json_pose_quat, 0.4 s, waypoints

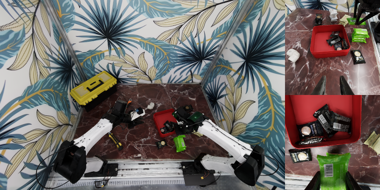R 191 -194 139, 20 -2 -98, 18 -98 5, 38. L 251 53 174, 13 -84 -53, -99 -16 1, 22. Camera -109 70 895, 62 -3 -78, -2 -100 2
{"right": {"position": [0.191, -0.194, 0.139], "rotation": [0.018, 0.991, 0.091, 0.098], "gripper": 0.038}, "left": {"position": [0.251, 0.053, 0.174], "rotation": [0.317, 0.670, -0.565, 0.363], "gripper": 0.022}}

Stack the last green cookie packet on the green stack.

{"right": {"position": [0.147, -0.210, 0.121], "rotation": [0.050, 0.994, 0.054, 0.079], "gripper": 0.036}}
